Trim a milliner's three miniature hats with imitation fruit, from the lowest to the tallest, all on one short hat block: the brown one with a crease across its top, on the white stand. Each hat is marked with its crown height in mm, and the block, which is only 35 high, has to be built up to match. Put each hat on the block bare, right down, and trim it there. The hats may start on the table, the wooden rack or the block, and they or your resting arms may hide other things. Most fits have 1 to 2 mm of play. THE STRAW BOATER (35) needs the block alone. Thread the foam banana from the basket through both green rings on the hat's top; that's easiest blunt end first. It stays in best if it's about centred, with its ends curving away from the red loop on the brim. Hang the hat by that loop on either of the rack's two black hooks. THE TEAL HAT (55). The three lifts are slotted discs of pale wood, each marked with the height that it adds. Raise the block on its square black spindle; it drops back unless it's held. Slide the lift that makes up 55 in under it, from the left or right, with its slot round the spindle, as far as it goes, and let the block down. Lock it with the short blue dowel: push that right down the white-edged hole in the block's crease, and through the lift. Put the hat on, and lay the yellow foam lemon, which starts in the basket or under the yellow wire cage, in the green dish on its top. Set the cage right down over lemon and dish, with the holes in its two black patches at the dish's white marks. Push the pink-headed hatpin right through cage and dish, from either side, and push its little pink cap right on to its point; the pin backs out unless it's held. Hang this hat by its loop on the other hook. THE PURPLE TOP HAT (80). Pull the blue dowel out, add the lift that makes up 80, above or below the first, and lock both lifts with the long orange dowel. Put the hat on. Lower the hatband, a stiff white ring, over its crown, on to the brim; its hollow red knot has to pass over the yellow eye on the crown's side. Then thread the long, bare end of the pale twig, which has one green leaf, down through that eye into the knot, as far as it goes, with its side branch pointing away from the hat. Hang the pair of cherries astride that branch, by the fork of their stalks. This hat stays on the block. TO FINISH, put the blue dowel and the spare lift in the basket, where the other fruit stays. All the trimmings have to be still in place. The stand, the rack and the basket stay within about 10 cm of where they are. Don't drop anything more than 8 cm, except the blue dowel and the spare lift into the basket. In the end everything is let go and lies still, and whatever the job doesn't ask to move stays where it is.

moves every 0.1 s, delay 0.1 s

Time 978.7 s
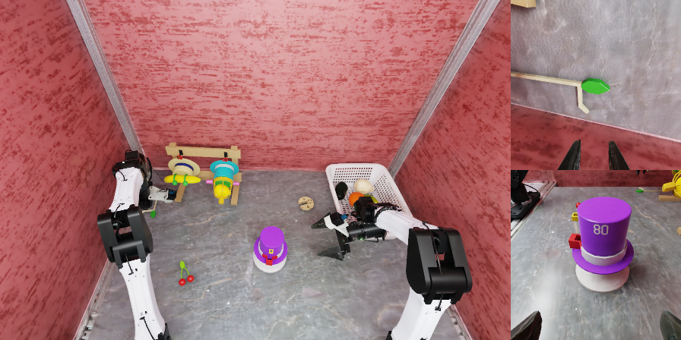C546 R551686358407536497496499600089 L396700398481597515513517402019

L492510497495503500500
L492510497495503500500
L494510495495502499500
L496509495495502499500
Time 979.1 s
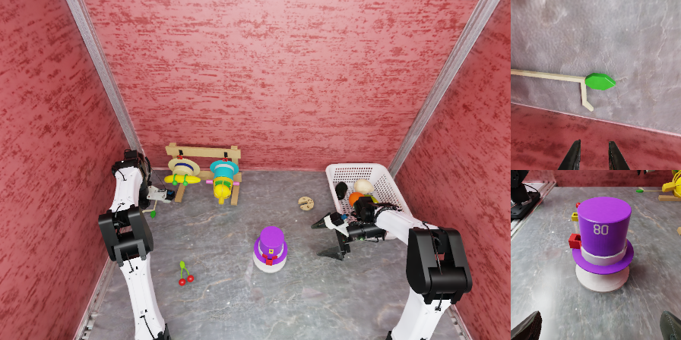C546 R551686358407536497496499600089 L394700400479597514510516402019

L498508494495501498500
L499508493496501498500
L500508494496501498500
L500508493496501498500
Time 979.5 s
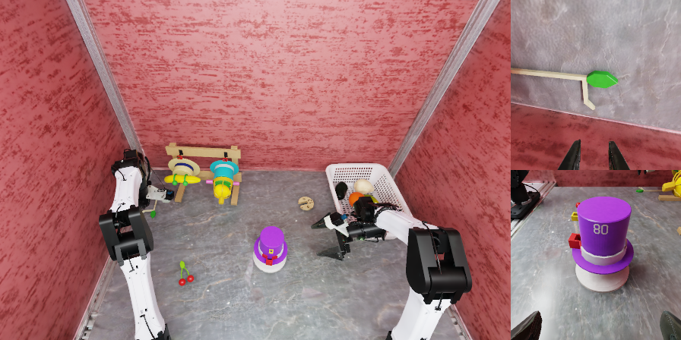C546 R551686358407536497496499600089 L394700400479597514509516402019

L500508494496500498500
L500507495497500498500
L501504498
hold
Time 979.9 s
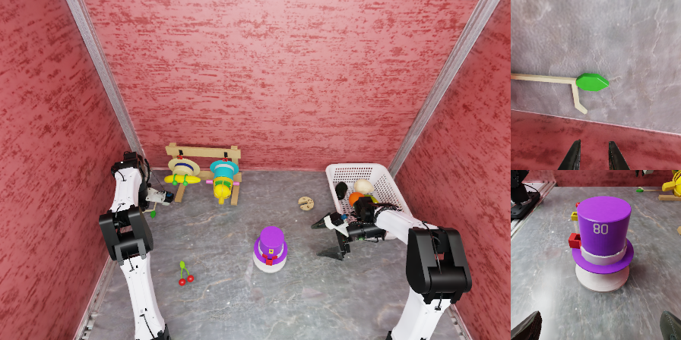C546 R551686358407536497496499600089 L393703398480597510509512401019

L502497502
L501497502
L501498502
L501499502
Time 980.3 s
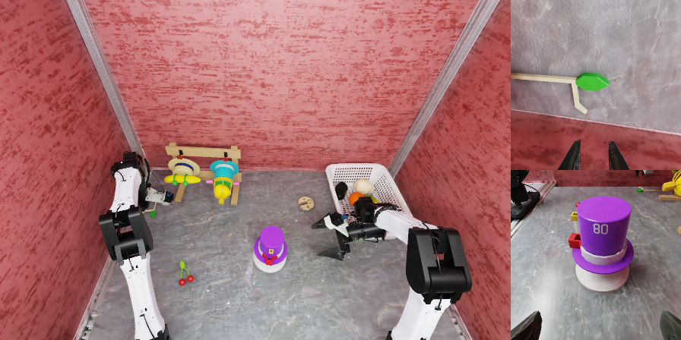C546 R551686358407536497496499600089 L393703398480597510509512401019

hold
hold
hold
L500507506
L500515512
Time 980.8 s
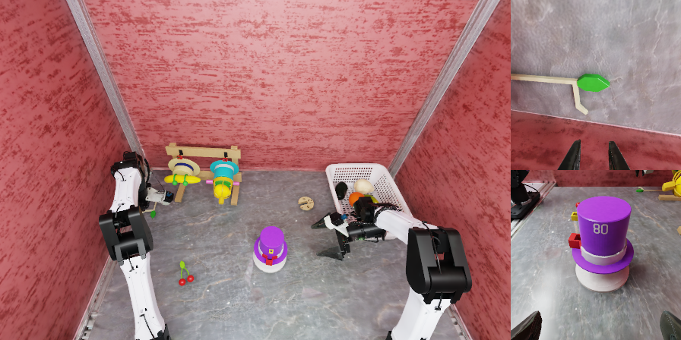C546 R551686358407536497496499600089 L393702399481598510509512401019

L499524516
L501528514500500499500
L501526511
L502515508
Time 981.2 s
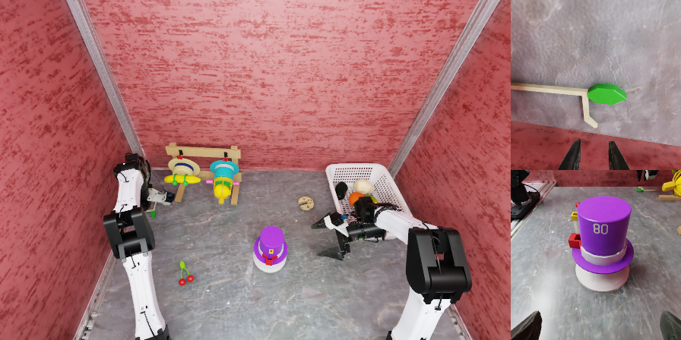C546 R551686358407536497496499600089 L392709402481598510509512401019

L501511509
L500510508503500501500
L500511508503500501500
L501513506
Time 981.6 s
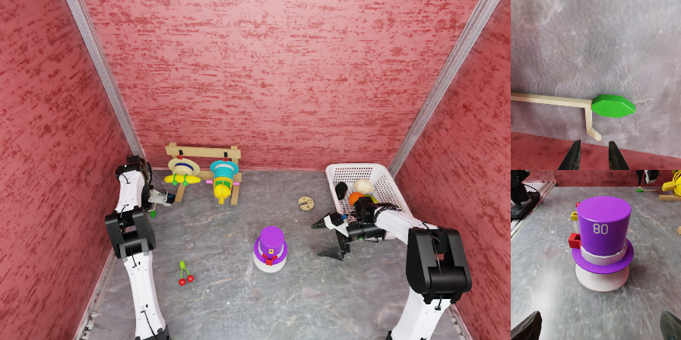C546 R551686358407536497496499600089 L392712404481598511509513401019

L501512504
L501513503499500500500
L501515502
L502515501497500499500
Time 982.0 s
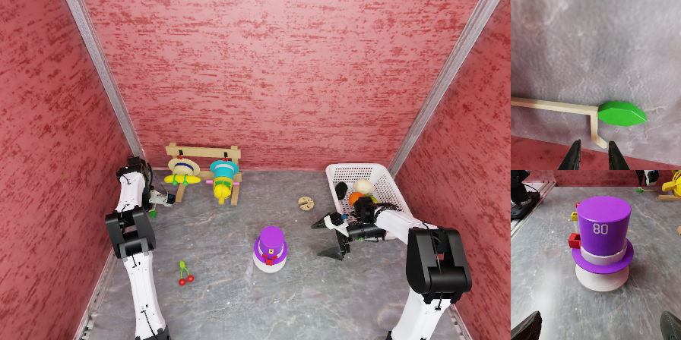C546 R551686358407536497496499600089 L391714405481597512509514401019

L502510499
L502505500
L503502499
L503502500
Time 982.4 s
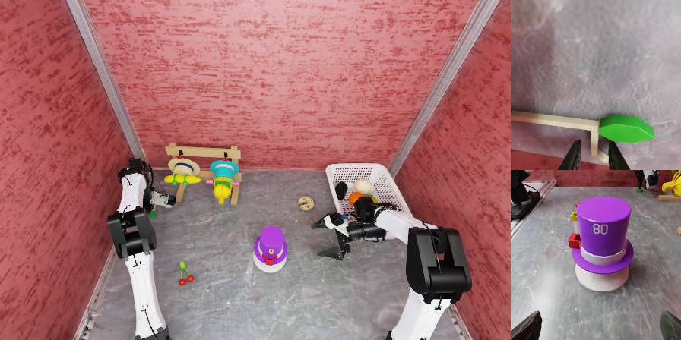C546 R551686358407536497496499600089 L391717406481598511509513401019

L503503500
L502503500
L502502500
L502502500
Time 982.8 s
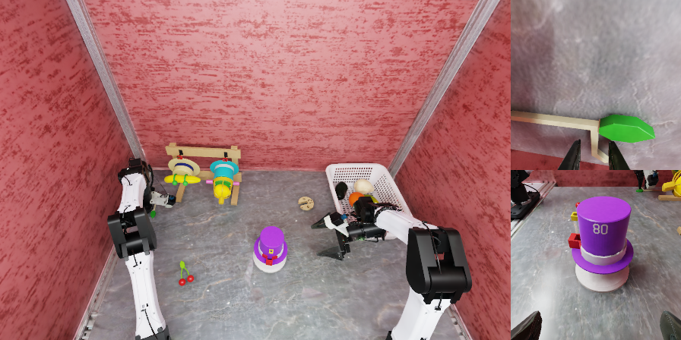C546 R551686358407536497496499600089 L391717405481598511509513401019

hold
hold
hold
hold
hold
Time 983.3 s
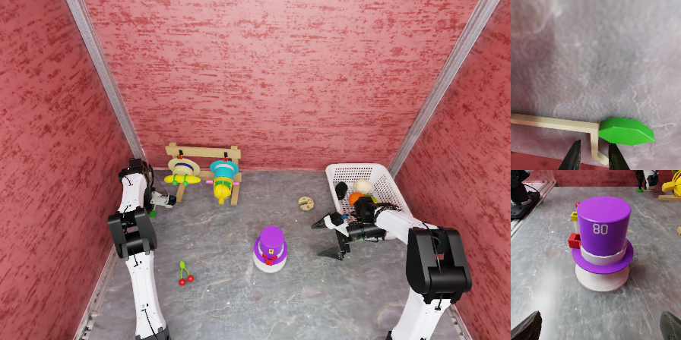C546 R551686358407536497496499600089 L392717406481598511509513401019

hold
L500501499500500500481
L500501498500500500481
L500500498500500500495
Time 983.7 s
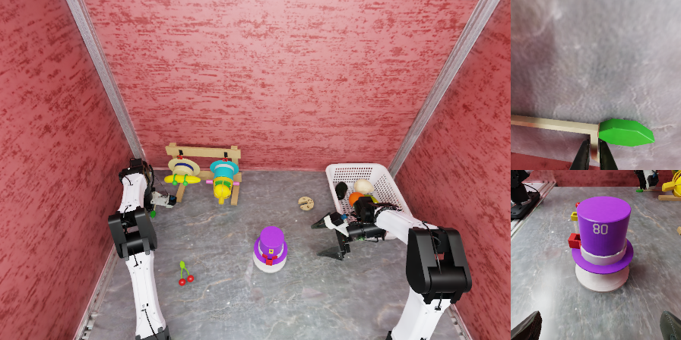C546 R551686358407536497496499600089 L392717406481598511509513401005

hold
hold
hold
hold
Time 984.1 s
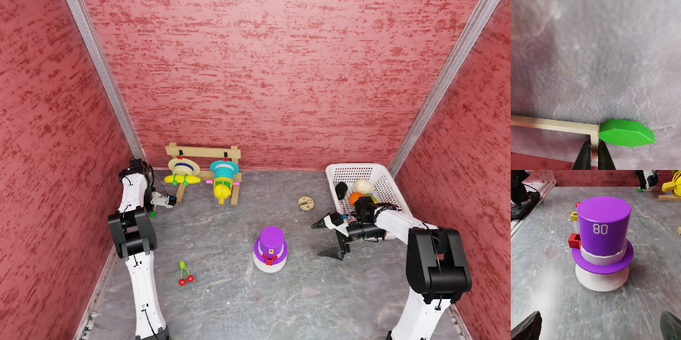C546 R551686358407536497496499600089 L392717406481598511509513401004

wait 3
L500494498
L500488497
L501483492
L501478486
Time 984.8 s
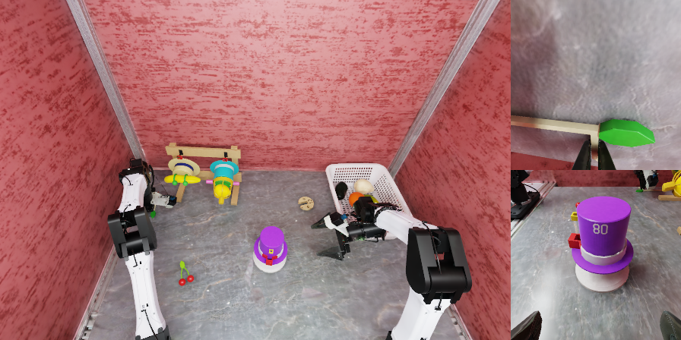C546 R551686358407536497496499600089 L392717405481598511509513401004

L502473480
L500467480
L498469492505500502498
L495472503507500502498
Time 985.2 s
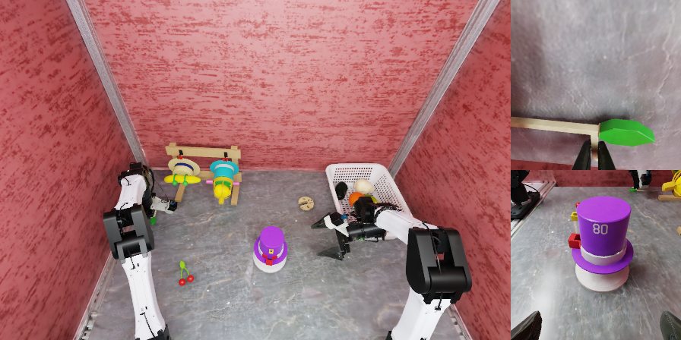C546 R551686358407536497496499600089 L395715396484599504509505401004

L492477511508500503498
L492482510506500502498
L493482509506500502498
L493482508506500502498
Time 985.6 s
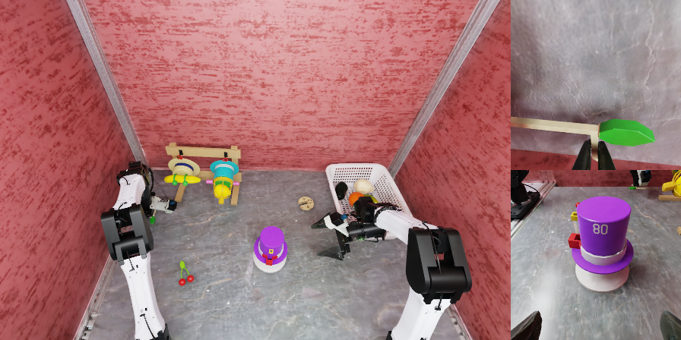C546 R551686358407536497496499600089 L395713396483598505509507401004

L493482508506500502498
L494483508505500502498
L496486507504500501498
L499493504
hold
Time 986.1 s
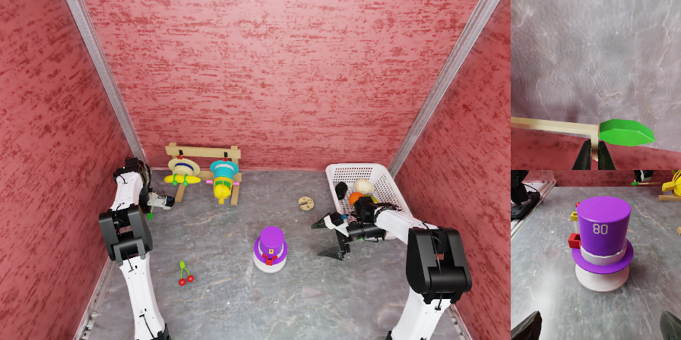C546 R551686358407536497496499600089 L393709398481598511509512401004

L501503498
L501503498
L501503498
L501503498
L500503498
L500503499
L500503499
L500503499
L500503499
L500503499
L500502499
L500503499
L500503499
L500503499
L504495489
L509487479
L516473467500500499498
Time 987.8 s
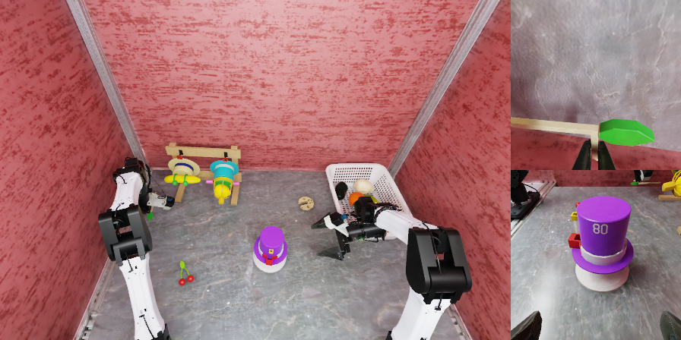C546 R551686358407536497496499600089 L394710396482598508509510401004

L520456467503499499498
L527454475505497495498
L534463482503495491498
L537477484499493487498
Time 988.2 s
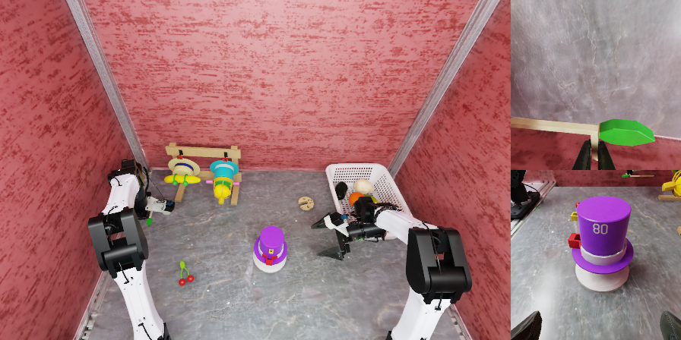C546 R551686358407536497496499600089 L399699385485598509510511401004

L544486481496493484498
L549484480495492482498
L548480482496492483498
L549476482496491482498
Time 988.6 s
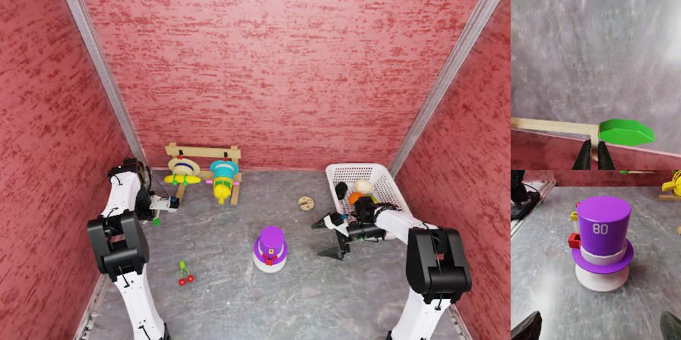C546 R551686358407536497496499600089 L409695381498600506518506402004

L550476482496491481498
L547477483497491482498
L548475483497491482498
L550475482496491481498
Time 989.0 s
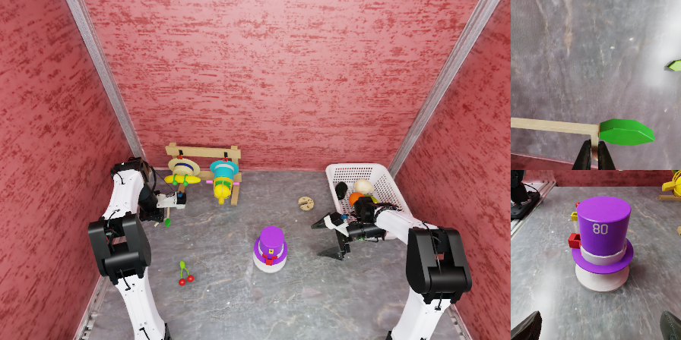C546 R551686358407536497496499600089 L421689376514599503526499403004

L549477481495492482498
L550479480495491481498
L550478479494491480498
L548478481495491481498
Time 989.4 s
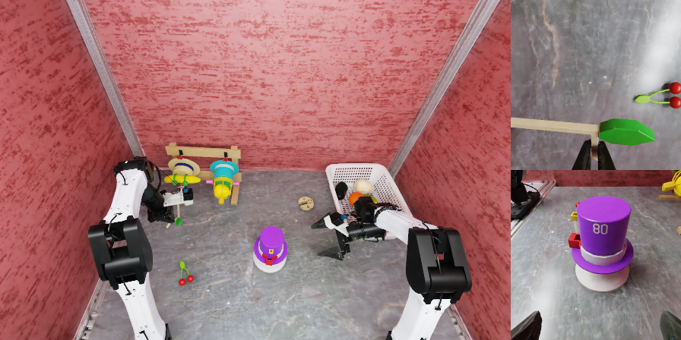C546 R551686358407536497496499600089 L433684372529596501532491406004

L549476482495491481498
L550477481494491480498
L547478482494492481498
L548477482492491481498
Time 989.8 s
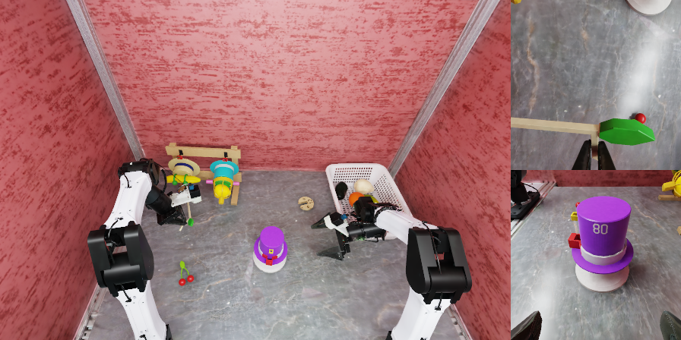C546 R551686358407536497496499600089 L445678367545589500537482409004

L549476482490490481498
L545478484490491483498
L545478482487491483498
L545477481485490482498
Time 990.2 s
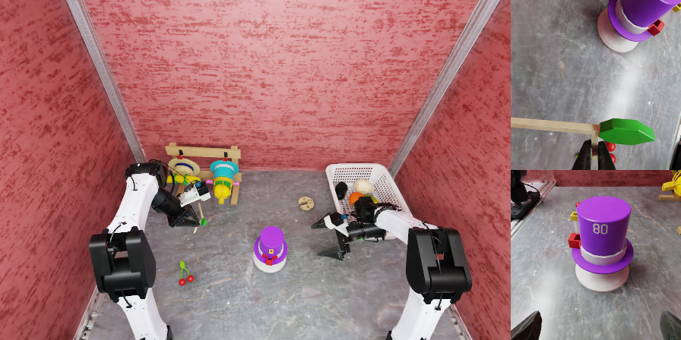C546 R551686358407536497496499600090 L457673363558582498540470414004

L538481484486492485498
L539480483484492485498
L540479482481492485498
L544477480478491484498
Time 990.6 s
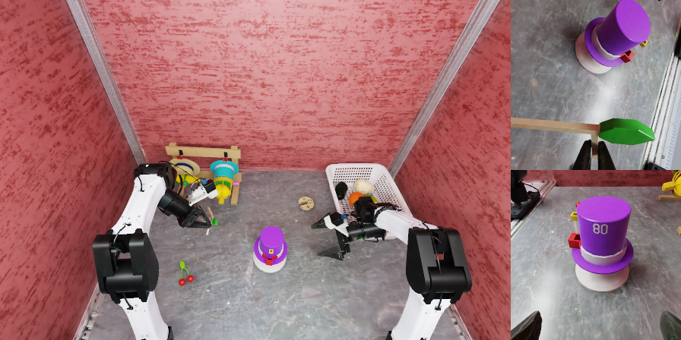C546 R551686358407536497496499600090 L467669359568573493542454422004

L546476479476491483498
L546476479475490483498
L545475479474490483498
L545474479474490483498
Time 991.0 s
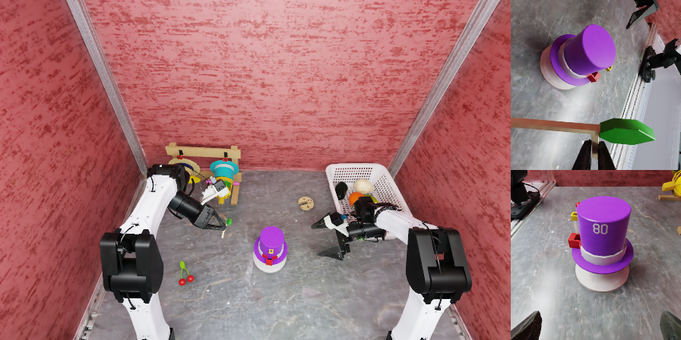C546 R551686358407536497496499600090 L479665355578561484539434437004

L544473480475490483498
L544472481476490483498
L544472484476490482498
L544472486477490482498
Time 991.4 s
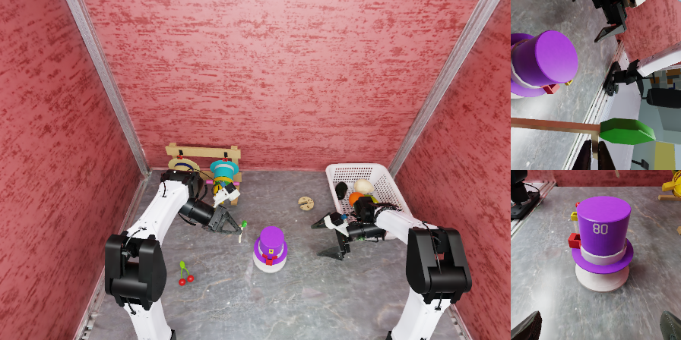C546 R551686358407536497496499600090 L492660348586546478534416459004

L543472487477490482498
L542472489478491482498
L539471493480492483498
L530473500486495486498
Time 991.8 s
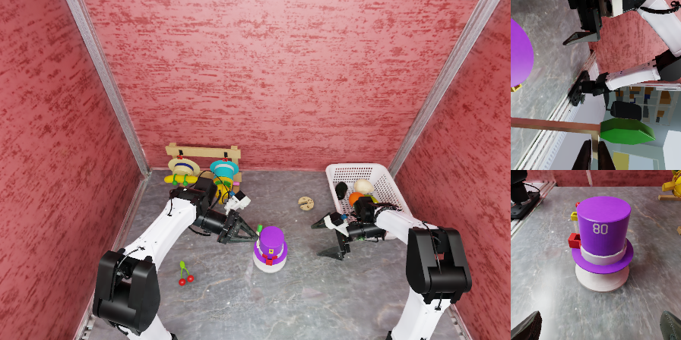C546 R551686358407536497496499600090 L504656341593529479526405484004

L525475504490496488498
L522478504493497489498
L517486501495499491498
L514489500499500492498
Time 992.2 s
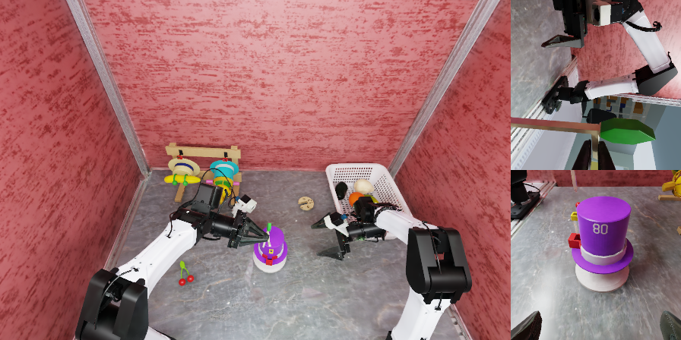C546 R551686358407536497496499600090 L510654340597518482519402500004

L510489501502501493498
L507493499504501495498
L506494498505502496498
L505497497505502496498
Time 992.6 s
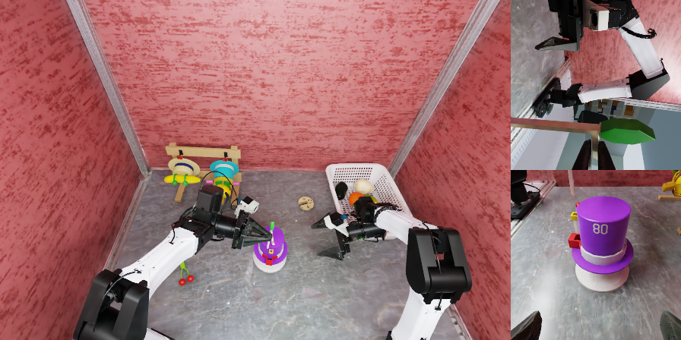C546 R551686358407536497496499600090 L512655342598514484515401505004

L504500496504502497498
L504503496504502497498
L504502497505503497498
L505500497505503498498
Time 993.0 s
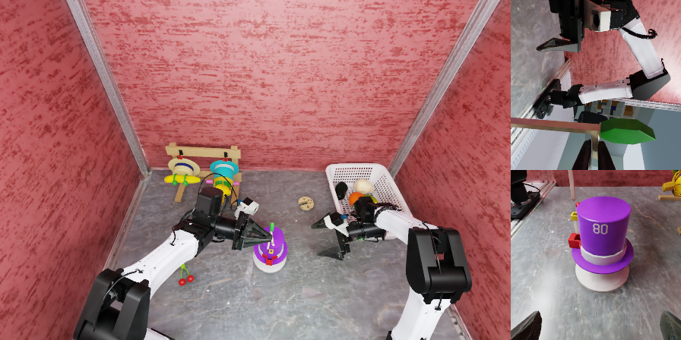C546 R551686358407536497496499600090 L512656341598513484514401504004

L505499497504503498498
L505499498504502498498
L505499498504502498498
L505499498504502498498
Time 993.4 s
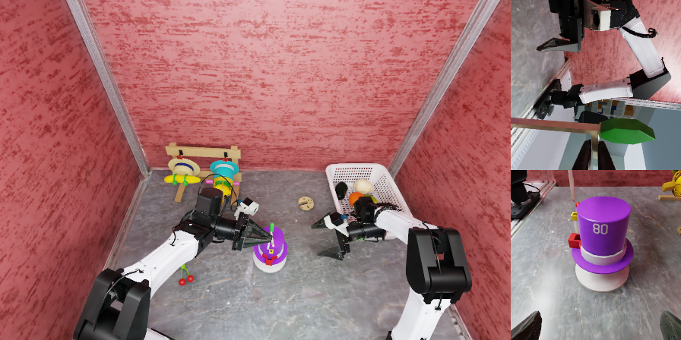C546 R551686358407536497496499600090 L512656341598513484514401503004

L504499497503502498498
L503500498502502499498
L502500499
hold
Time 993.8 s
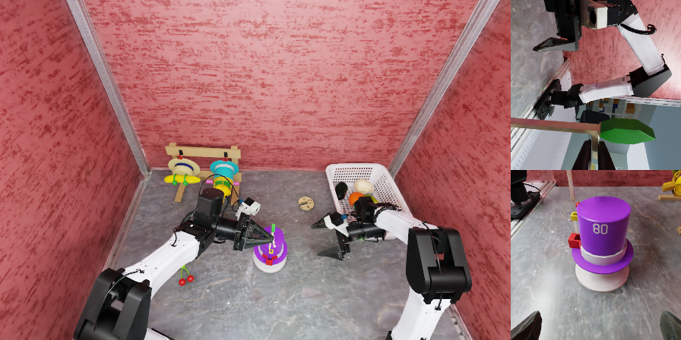C546 R551686358407536497496499600090 L513656341598512483513401501004

hold
hold
hold
hold
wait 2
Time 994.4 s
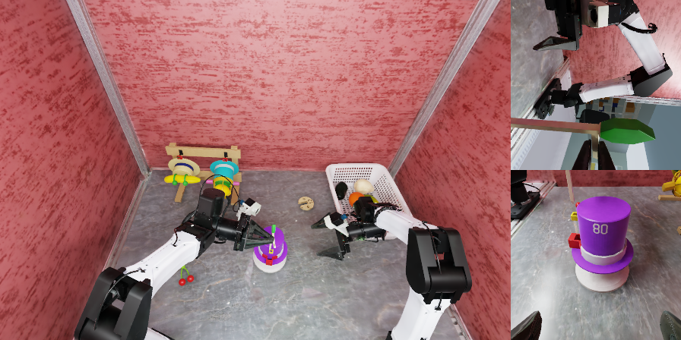C546 R551686358407536497496499600090 L513657341598512482513401501004

hold
hold
hold
hold
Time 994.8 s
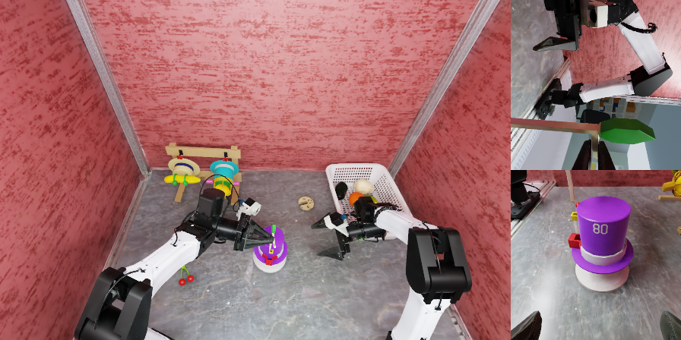C546 R551686358407536497496499600090 L513656341598512482512401500004

hold
hold
hold
hold
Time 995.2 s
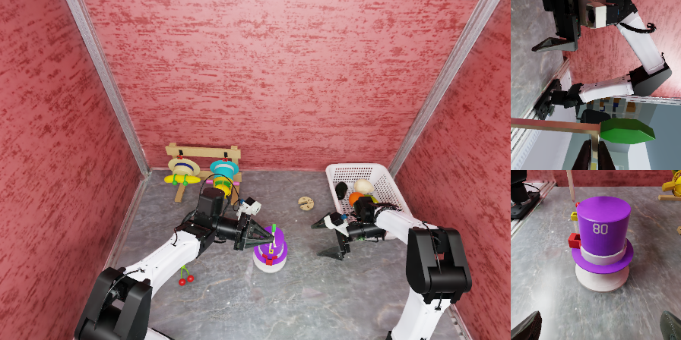C546 R551686358407536497496499600090 L513656341598512482512401500004

L500501500
L501502500
L501503500501500499498
L501504500
L501504500
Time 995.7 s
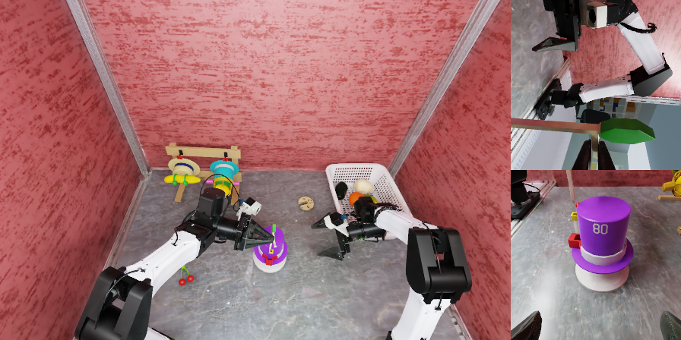C546 R551686358407536497496499600090 L513656341598512482512401499004

L501506499
L501508498499500499498
L501510498
L500509498
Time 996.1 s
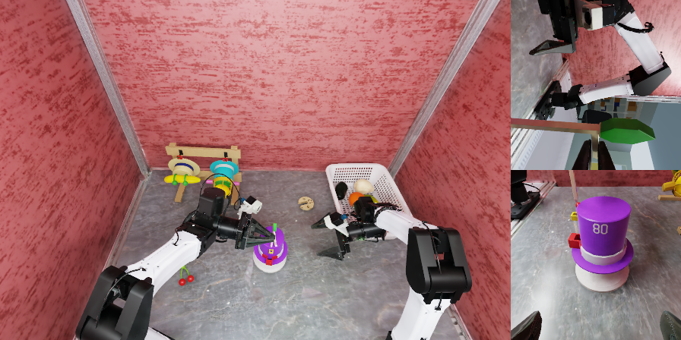C546 R551686358407536497496499600090 L514656341598511482511401497004

L500507498
L499506498
L499506498
L499507497
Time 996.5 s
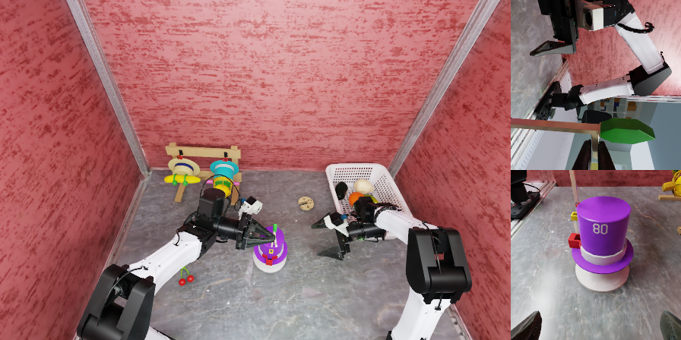C546 R551686358407536497496499600090 L514657341598511482510401497004

L499505498
L499503499
hold
hold
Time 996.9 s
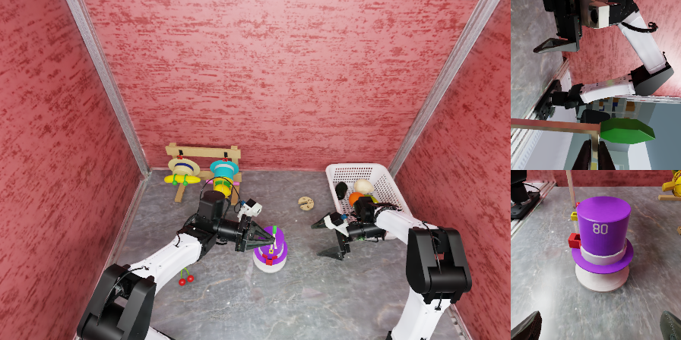C546 R551686358407536497496499600090 L514658341598511482511401499004

hold
L500501500
L500502500
L500503500
L500504500500499500498
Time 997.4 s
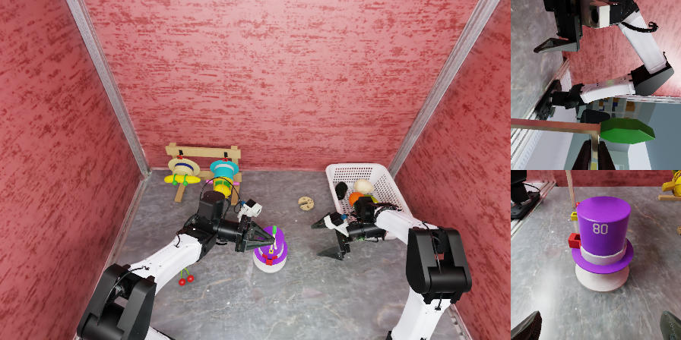C546 R551686358407536497496499600090 L514658341598511482511401499004

L500505501
L500504501
L501503502
L501504502
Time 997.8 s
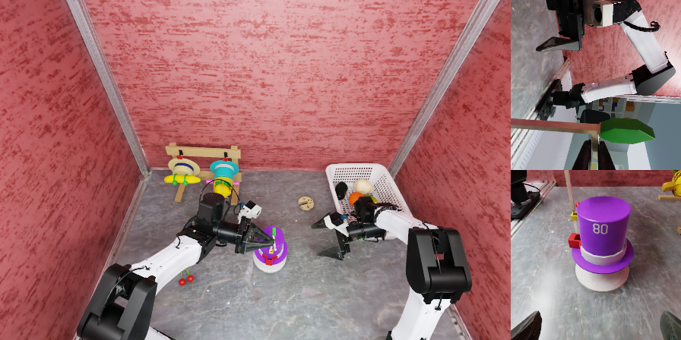C546 R551686358407536497496499600090 L514659340598510482510401499004

L501506502500498500498
L501506502
L501505503
L501506503
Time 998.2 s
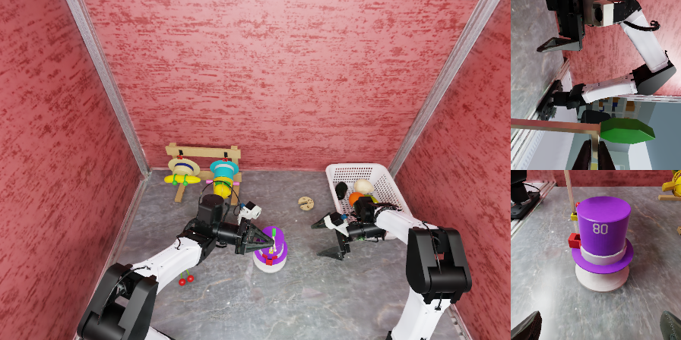C546 R551686358407536497496499600090 L514660340598509482509400498004

L501507503
L501508503
L501507503
L501506503
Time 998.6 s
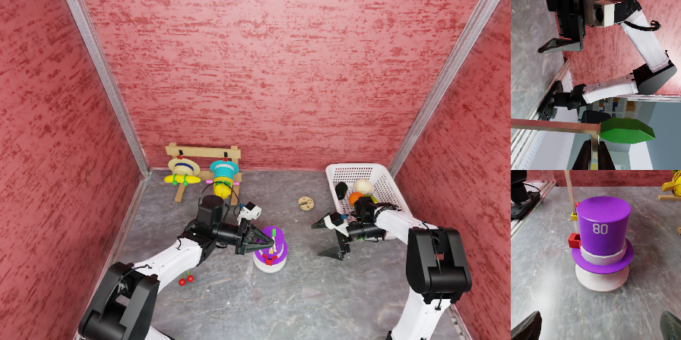C546 R551686358407536497496499600090 L514661340598509483509400498004

L501505502
L501504502
L501504502
L501503502
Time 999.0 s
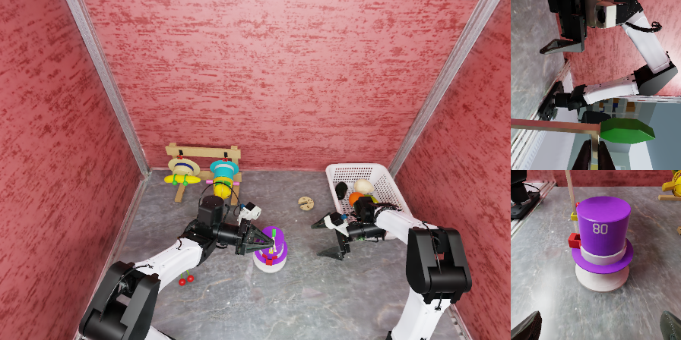C546 R551686358407536497496499600090 L514662340598510483509400498004

L500502501
hold
hold
hold
